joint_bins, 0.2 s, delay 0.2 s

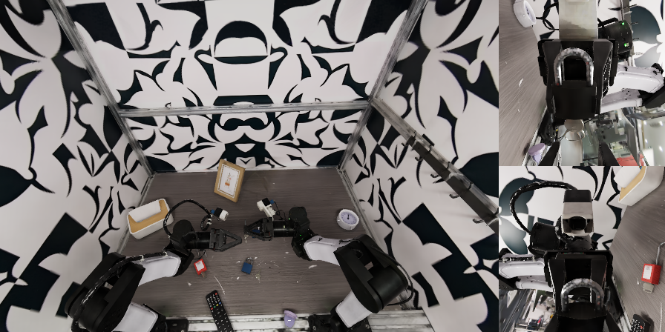R joints 25 95 36 57 -64 73, 263 -6 210, -1 100 -2, 26 -2 -96, 31. L joints -24 89 27 64 66 -75, 230 29 204, -3 -100 0, -27 0 96, 31. Camera -62 -17 877, 70 0 -72, -2 -100 -2

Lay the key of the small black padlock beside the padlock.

128 128 128 127 128 128 0 125 130 130 128 125 128 87
